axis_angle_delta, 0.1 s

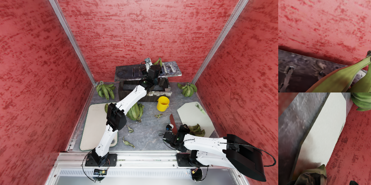R 194 -288 73, 72 -56 -41, 42 -12 90, 52. L 561 -40 356, 99 -6 -11, -1 -92 40, 85. Camera -51 59 797, 63 -1 -77, 0 -100 1

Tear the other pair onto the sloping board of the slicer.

right position: 0.0 -0.3 0.5; rotation: -0.97 -0.03 0.24 2.4; gripper: 5.2
left position: 0.0 0.0 0.0; rotation: -0.60 -0.38 -0.70 0.1; gripper: 8.6
